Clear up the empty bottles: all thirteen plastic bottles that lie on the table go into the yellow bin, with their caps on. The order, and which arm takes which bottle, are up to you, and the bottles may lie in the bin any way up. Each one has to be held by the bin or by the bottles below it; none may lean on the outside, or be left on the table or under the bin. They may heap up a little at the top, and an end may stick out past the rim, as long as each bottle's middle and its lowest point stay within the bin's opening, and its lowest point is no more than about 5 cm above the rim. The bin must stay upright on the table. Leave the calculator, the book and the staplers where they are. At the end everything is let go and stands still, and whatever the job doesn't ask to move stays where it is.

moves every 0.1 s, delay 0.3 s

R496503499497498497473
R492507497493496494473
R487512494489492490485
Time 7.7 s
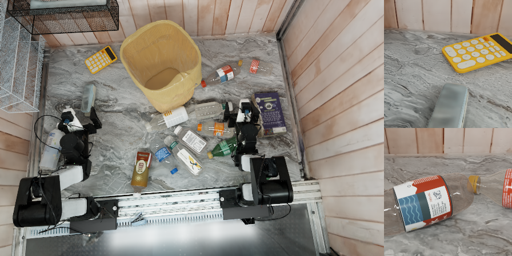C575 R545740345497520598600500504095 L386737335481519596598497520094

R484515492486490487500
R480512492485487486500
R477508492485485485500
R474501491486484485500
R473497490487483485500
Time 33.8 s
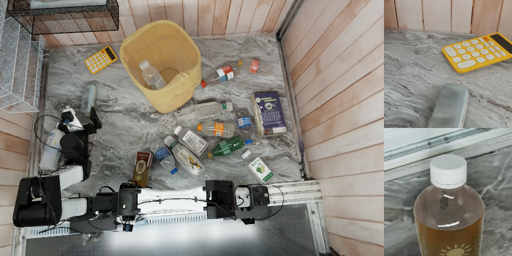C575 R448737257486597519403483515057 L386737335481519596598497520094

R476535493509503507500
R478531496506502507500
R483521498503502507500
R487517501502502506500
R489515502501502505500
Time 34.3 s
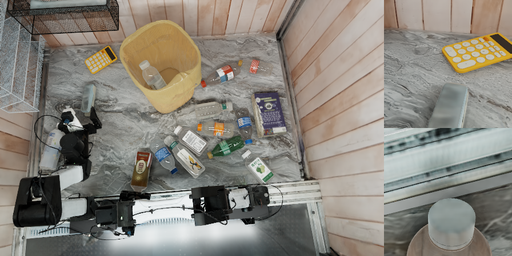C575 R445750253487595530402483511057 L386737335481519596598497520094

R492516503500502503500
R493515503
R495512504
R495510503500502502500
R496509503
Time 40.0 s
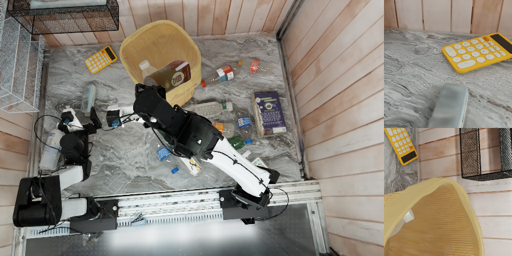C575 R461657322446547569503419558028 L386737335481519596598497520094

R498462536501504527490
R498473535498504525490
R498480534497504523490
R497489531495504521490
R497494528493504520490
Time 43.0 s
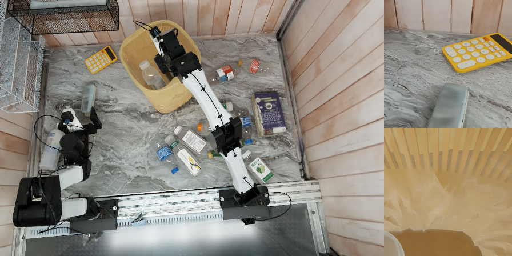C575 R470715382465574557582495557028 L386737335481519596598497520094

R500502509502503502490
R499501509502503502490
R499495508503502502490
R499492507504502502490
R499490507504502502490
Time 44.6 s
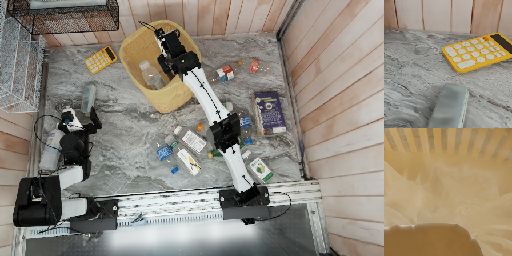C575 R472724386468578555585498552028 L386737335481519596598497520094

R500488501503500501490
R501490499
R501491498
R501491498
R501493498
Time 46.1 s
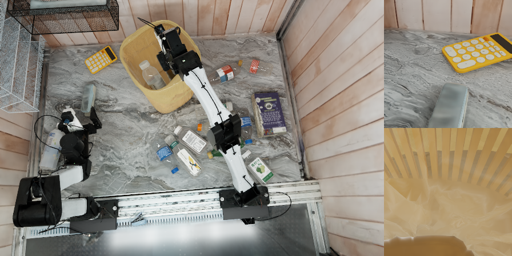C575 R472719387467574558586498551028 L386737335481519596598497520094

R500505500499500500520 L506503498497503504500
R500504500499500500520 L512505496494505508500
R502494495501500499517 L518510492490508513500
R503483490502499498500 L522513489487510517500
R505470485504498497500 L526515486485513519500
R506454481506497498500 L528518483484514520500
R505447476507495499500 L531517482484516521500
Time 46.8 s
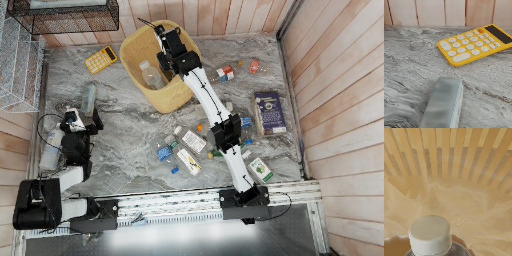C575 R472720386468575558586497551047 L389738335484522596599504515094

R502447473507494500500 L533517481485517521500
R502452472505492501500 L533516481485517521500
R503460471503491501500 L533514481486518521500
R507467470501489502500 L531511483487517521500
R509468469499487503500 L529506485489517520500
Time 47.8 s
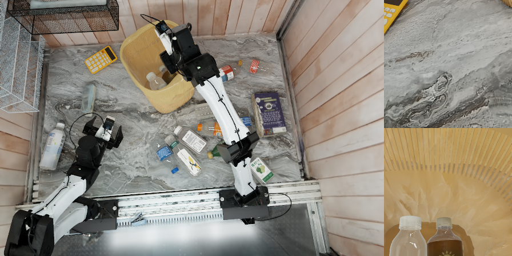C575 R477690371458567561579495561054 L414742325509545589585543470094

R518470471500487507500 L521496490494513513500
R516475472499487506500 L520497490494512512500
R517475471500487506500 L520497489494513513500
R518476469500487507500 L520497488494513513500
R516476470501488507500 L519497488494513512500
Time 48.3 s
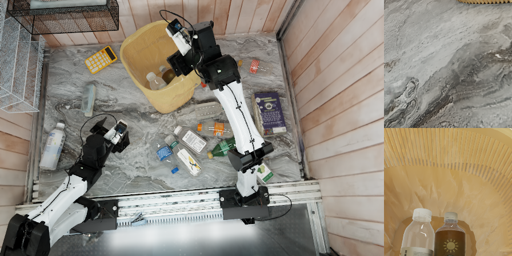C575 R486678364448563557573499568079 L423742321517554583572551453094

R518474468501488507500 L520496488494513512500
R518474469502488508500 L520496488493514513500
R516479471501488507500 L519497488493513512500
R519478472502489507500 L520500487492514513500
R520477471503489508500 L521503484491515514500
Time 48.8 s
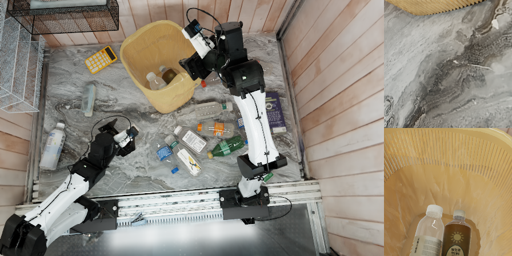C575 R496668355438557554567503574079 L432741317523562575555555438094

R516480474502491507500 L517503486492513513500
R517479475503492507500 L519501485492514514500
R517480475504493506500 L521501483491516515500
R516482479504494505500 L526500480489519517500
R515483482504495505500 L526500479489520518500
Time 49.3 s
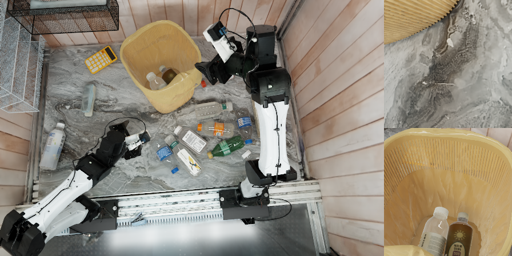C575 R507659348431550553563504578079 L441740313527570566536556425094

R509488485502495504500 L525502477488520518500
R505490488502496503500 L523503476488520519500
R501493490501496503500 L522504475487520519500
R498495492501496502500 L522503474487520519500
R497496493500496502500 L521503473487520519500
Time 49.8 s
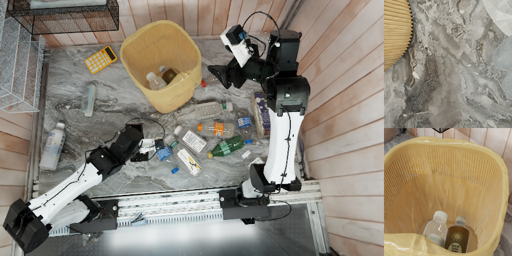C575 R515653344428544554562503579079 L454738308527581552507552415094

R497497494500497502500 L520503471486521519500
R497497494500497502500 L519503471486521519500
R497498495500497502500 L518503470485521519500
R498499496 L517503469485521520500
R499500497 L515503468485521520500
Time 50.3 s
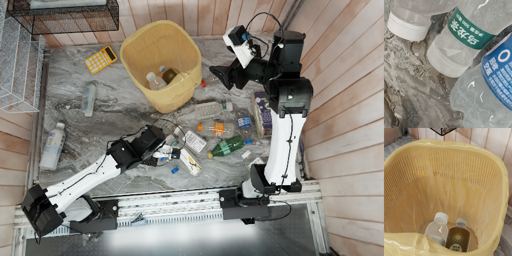C575 R516652342428543554561503579079 L467737302521591536476541412094

R499501498 L514503468485521521500
L513502467485522521500
L514502469486521520500
L514502470487520519500
L504503475489515516500
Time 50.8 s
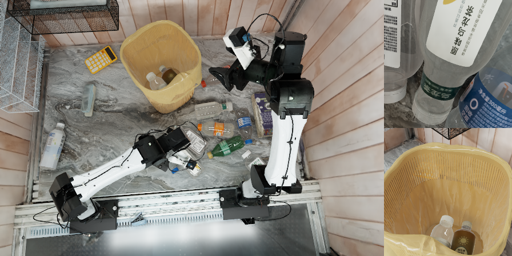C575 R515651341426542552559504581079 L480736295512597521449524418094

L501503478490512513500
L499503481492510511500
L504502484493509509500
L503503484493508508500
L500504485493506508500
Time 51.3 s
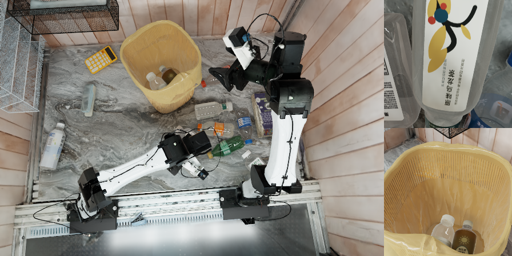C575 R515652341426542552559504581079 L490736290502599512431511428094

L498505486494505508500
L498504487495505507500
L498505487495505507500
L498505488495504506500
L499505489495504506500
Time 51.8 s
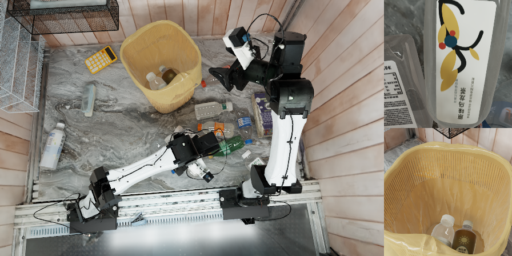C575 R515652341426542552559504581079 L495735289501599511426508433094

L497505490495503506500
L495505489495503506500
L492505489495502506500
L491505489495502506500
L491505490495502506500
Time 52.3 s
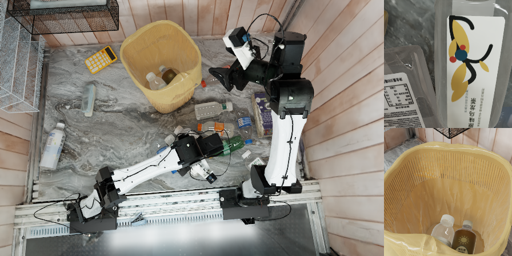C575 R515652341426542552559504581079 L498735288501599511424508435094

L491505490495502506500
L493504491496502505500
L495503493497501504500
L497501496
L498500499
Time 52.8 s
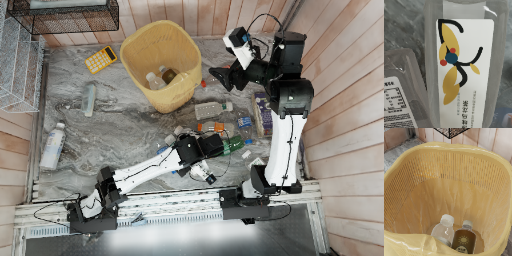C575 R515652341426542552559504581079 L497736287499600508424505436094

hold
hold
hold
hold
L506511499502498500500
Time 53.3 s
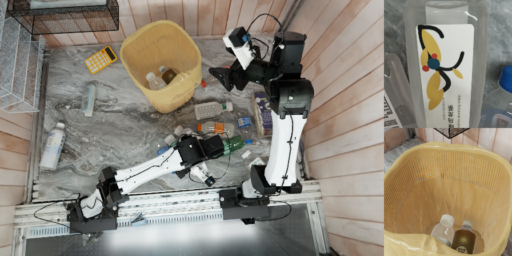C575 R515652341426542552559504581079 L496736285496600506423501436094

L512522496504496501500
L518533494506495500500
L522542494507495500500
L520545496506496499500
L519541500506496498500
L513529503505497497500
L508525504504497498500
L502523504503498499500
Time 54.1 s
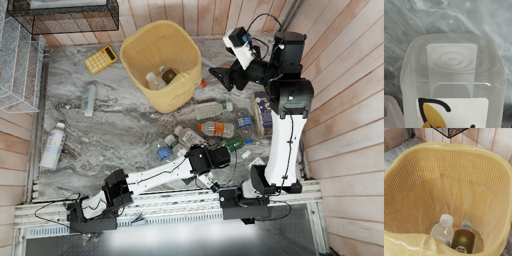C575 R515652341426542552559504581079 L501749281494599509424501435094

L499523503502498500500
L498520503
L499517503502498501500
L499515504
L498514503
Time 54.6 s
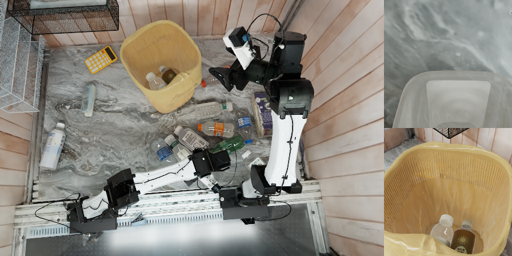C575 R515652341426542552559504581079 L502758280493599510424501435094

L496515503502498502500
L495514503502498502500
L495513503501498502500
L495512502501498502500
L496510502502498502460
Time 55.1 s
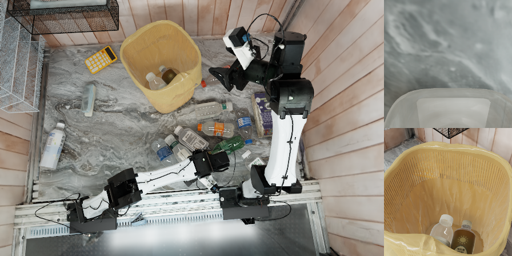C575 R515652341426542552559504581079 L501761280492599510424500435094

L497508502502498501460
L497507503502498501462
L497507503502498501477
L497507503502498501478
L497507502501498501478
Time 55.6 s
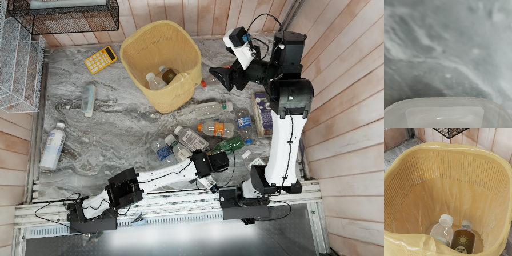C575 R515652341426542552559504581079 L501763280491599509424499435061

L497506502501499501478
L498506501
L498506501
L498506501
L498506501
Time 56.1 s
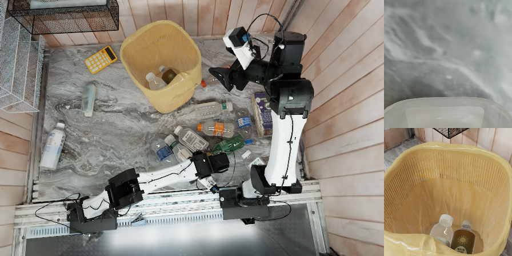C575 R515652341426542552559504581079 L501763280491599511424500435060

L498506501
L498506501
L498506501
L498506501
L494489498499499503490
L489471496499499505490
L489453499501497503490
L492439503503495500490
L493432510506493495490
L494427514509492490490
L491422519511490486490
L490418524513488483490
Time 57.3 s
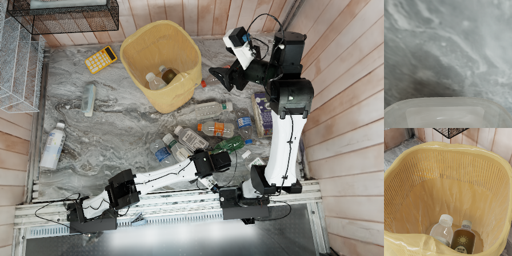C575 R515652341426542552559504581079 L500754280489599510426499433060

L490416528514487480490
L489418529515486480490
L488421528515486479490
L488422529515486478490
L487422529516485477490
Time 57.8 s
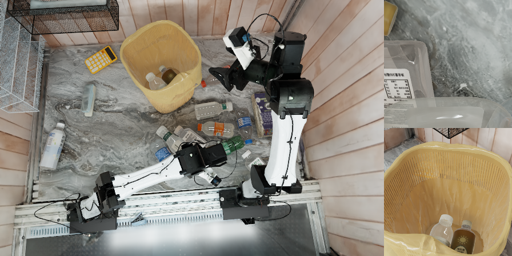C575 R515652341426542552559504581079 L499732287502598521435517426060

L488420531517485475490
L488419531518485474490
L488418531518485473490
L488417531518485473490
L488416531518485472490
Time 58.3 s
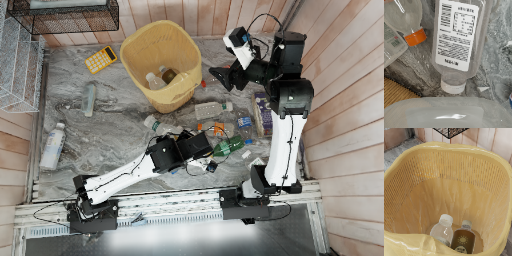C575 R515652341426542552559504581079 L494711296515592536453539421060

L488416530518485471490
L486417529518485471490
L489432521515488476490
L490431522515489475490
L489427523516489473490
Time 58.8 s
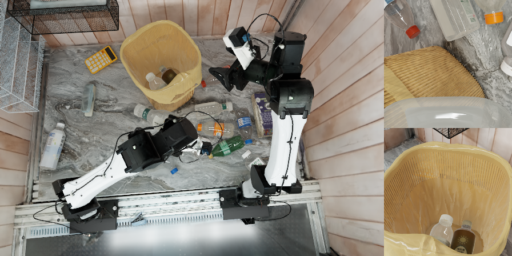C575 R515652341426542552559504581079 L490691306528580553477560423060

L488420528517487470490
L488428521515490474490
L488424520515490472490
L488424521515490470490
L487420527516489467490
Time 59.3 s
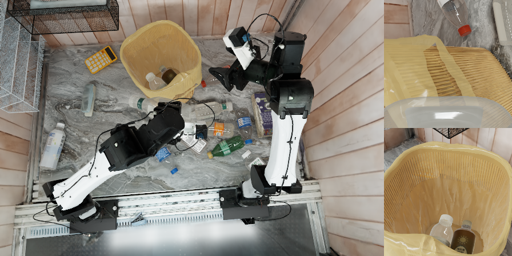C575 R515652341426542552559504581079 L488677314535567565499570429060

L489430520514491472490
L489429519513492470490
L489427520513493468490
L488426526513492465490
L488427530512491464490
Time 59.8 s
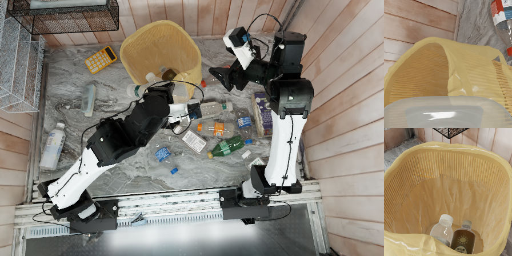C575 R515652341426542552559504581079 L486664323540553575522574437060

L491432530511492463490
L494439531509493463490
L494457535505493465490
L494466539503493466490
L493477538500493468490
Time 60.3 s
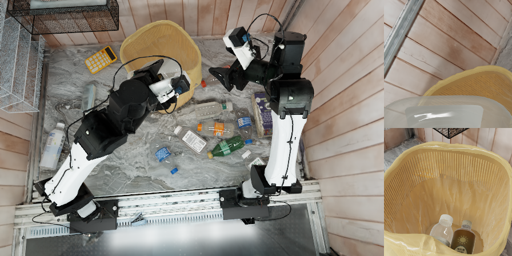C575 R515652341426542552559504581079 L482649334544534583551567446060

L492483537498493470490
L493491533496493472490
L494498530494493474490
L494501527494493475490
L494505525493492476490
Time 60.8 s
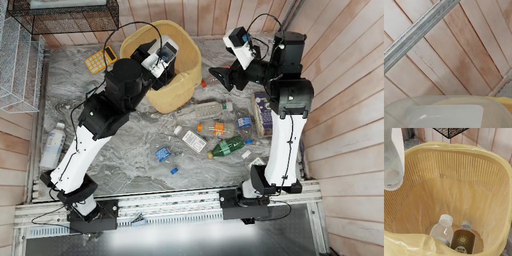C575 R515652341426542552559504581079 L479651351541528587575543450060

L495510526492492478490
L496513526492492479490
L496516526491491480490
L495517525491491480490
L494517524491491481490
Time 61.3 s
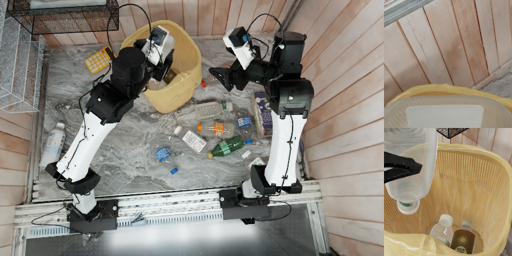C575 R515652341426542552559504581079 L477661360538534586586521454060

L494517523491490482490
L494519522491490482490
L494522522491490483490
L494521521491489483490
L493522521491489483490
